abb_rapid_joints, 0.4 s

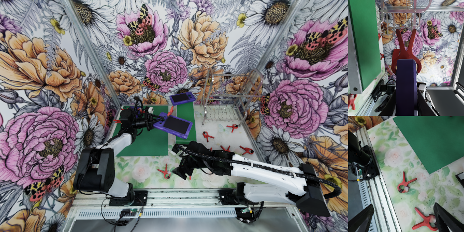R joints 65 74 54 -26 -8 7, 133 34 179, 17 67 -72, 89 -42 -18, 92. L joints -2 90 49 43 77 -91, 349 125 276, 19 -98 0, 0 0 100, 22. Camera -65 58 796, 65 -1 -76, -1 -100 0
T_ROB_R: MoveAbsJ [64.9,74.1,54.1,-26.3,-8.1,7.0], vmax, fine, tool0;
T_ROB_R: g_MoveTo 92.1;
T_ROB_L: MoveAbsJ [-2.5,90.2,48.7,42.8,76.9,-91.1], vmax, fine, tool0;
T_ROB_L: g_MoveTo 21.9;

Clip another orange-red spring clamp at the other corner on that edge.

T_ROB_R: MoveAbsJ [68.6,98.0,77.8,-44.2,-0.3,20.8], vmax, fine, tool0;
T_ROB_R: g_MoveTo 92.5;
T_ROB_L: g_MoveTo 0.0;
